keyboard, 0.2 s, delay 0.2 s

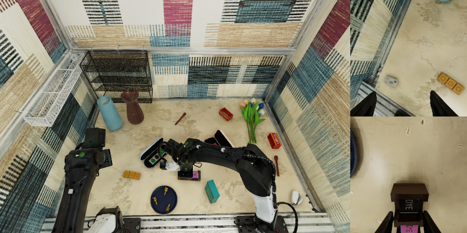R 38 834 327, -3 100 2, 7 -2 100, 41. L -334 668 309, -43 84 34, 87 28 41, 71. Camera 875, -1 77 63, 100 1 0

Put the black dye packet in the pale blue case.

R> f3 w1 x1
